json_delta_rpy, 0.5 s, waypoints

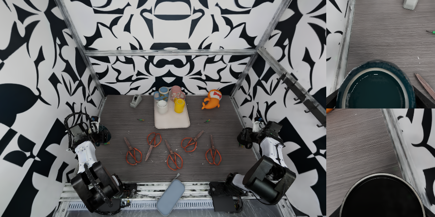R 277 -477 135, 59 -15 -80, -24 -97 1, 81. L 297 438 144, 72 -1 -70, -4 -100 -2, 79. Camera -126 69 901, 63 -2 -78, -1 -100 1

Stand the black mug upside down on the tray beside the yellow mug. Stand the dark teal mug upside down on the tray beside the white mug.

{"right": {"position": {"x": 57.8, "y": 195.3, "z": 18.7}, "rotation": {"roll": 0.6, "pitch": -2.9, "yaw": -3.6}, "grip": 0.43}, "left": {"position": {"x": 87.1, "y": -202.2, "z": 19.4}, "rotation": {"roll": -0.7, "pitch": -0.8, "yaw": -24.7}, "grip": 0.40}}
